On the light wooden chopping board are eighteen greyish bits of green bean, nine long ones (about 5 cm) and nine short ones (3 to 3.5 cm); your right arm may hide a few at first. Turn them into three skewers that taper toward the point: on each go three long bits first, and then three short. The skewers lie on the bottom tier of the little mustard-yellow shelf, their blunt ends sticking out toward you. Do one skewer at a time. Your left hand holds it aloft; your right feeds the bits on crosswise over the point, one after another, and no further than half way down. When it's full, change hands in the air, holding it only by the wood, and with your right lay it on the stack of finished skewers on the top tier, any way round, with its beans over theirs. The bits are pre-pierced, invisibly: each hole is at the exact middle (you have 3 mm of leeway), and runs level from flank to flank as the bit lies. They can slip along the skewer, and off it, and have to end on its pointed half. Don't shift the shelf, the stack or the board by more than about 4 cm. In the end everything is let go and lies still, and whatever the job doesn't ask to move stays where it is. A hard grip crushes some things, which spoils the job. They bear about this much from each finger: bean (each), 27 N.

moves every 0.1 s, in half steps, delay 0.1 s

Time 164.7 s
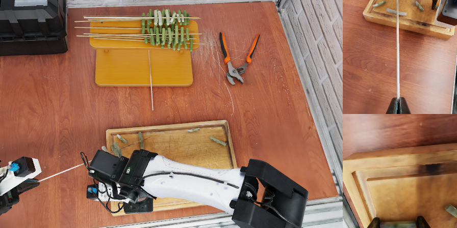C565 R501712286500600501495499600035 L443693290564571529542500409001

hold
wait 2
R503482501499500498507
R503462501
R507432512499498498500
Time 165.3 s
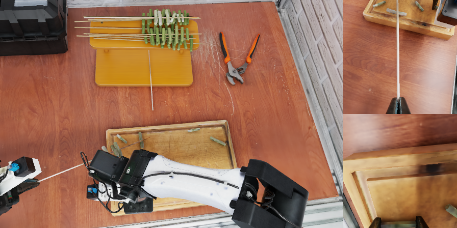C565 R501712285501600500495500600034 L443693290564571529542500409001

R506404524500496500500
R514386556502488504500
R530378584502480504500
R543380600501472502500
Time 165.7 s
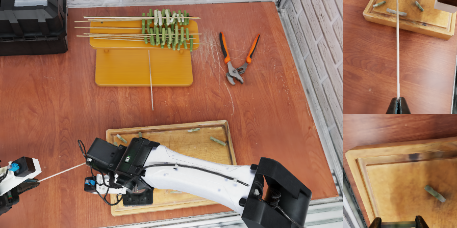C565 R501700293500600500493500600034 L443693290564571529542500409001

R548386601499466498500
R552426599498458496500
R554470603496452493500
R552520588494450489500
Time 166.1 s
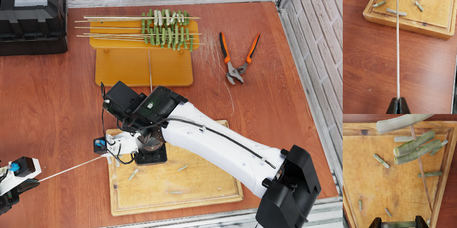C565 R507687312498600503482497598034 L443693290564571529542500409001

R540542578493450492500
R514530547497456499500
R489514531502464504500
R477498512506474506500
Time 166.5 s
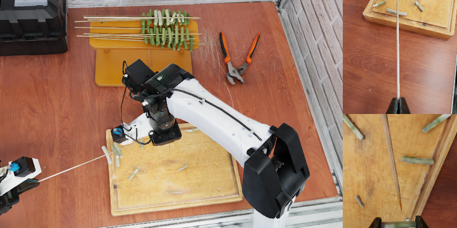C565 R513695322503600498464503593034 L443693290564571529542500409001

R477490503503482505500
R479486500503488505500
R487486500502492504500
R489486504502494504500
